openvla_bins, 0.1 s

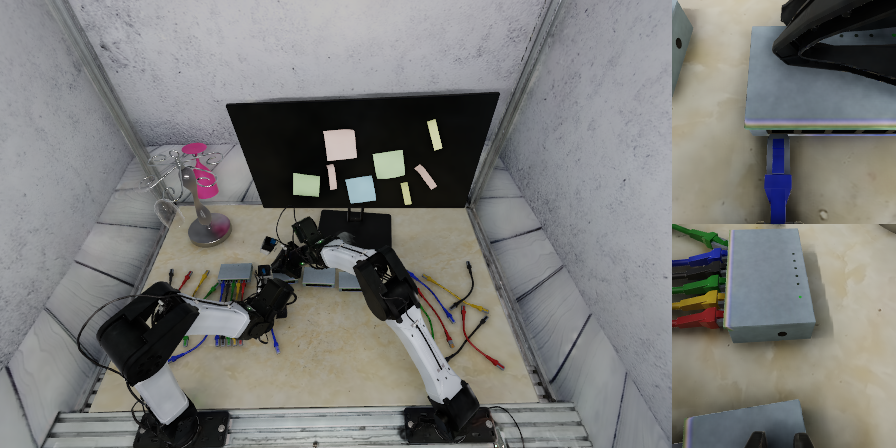R -192 137 1007, -80 35 49, 6 -76 65, 11. L -194 221 954, -9 -7 99, 99 -9 9, 6. Camera 877, -1 -67 -74

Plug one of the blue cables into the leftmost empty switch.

128 128 128 128 128 128 33 128 128 128 128 128 128 0
